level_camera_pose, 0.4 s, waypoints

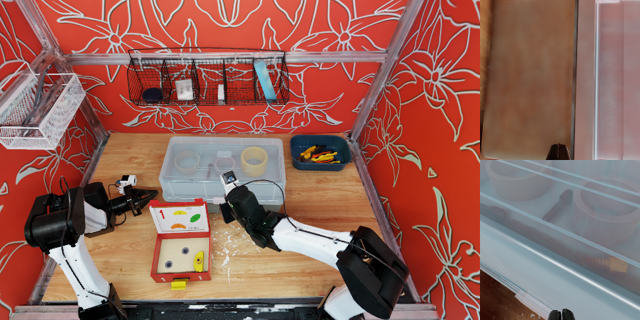R -47 721 457, -42 48 77, 88 1 48, 0. L -313 790 515, 87 9 48, 8 -100 4, 0. Camera 877, -1 76 64, 100 1 0
R488680364458548577588501548000 L422698379587509548508400504000

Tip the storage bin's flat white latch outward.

R488688364459550576588500547000 L422698378588510547509400504000
